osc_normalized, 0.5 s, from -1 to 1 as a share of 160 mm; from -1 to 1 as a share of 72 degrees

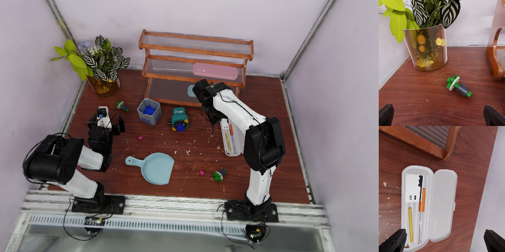R 369 -206 146, 34 -52 -78, 17 -78 60, 86. L 353 320 111, 97 19 -16, 17 -98 -10, 96. Camera -135 -40 883, 51 0 -86, 4 -100 2

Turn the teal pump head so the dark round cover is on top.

[0.220, 0.775, -0.044, 0.291, -0.002, -0.026, -0.77, 0.000, 0.000, 0.000, 0.000, 0.000, 0.000, -1.00]
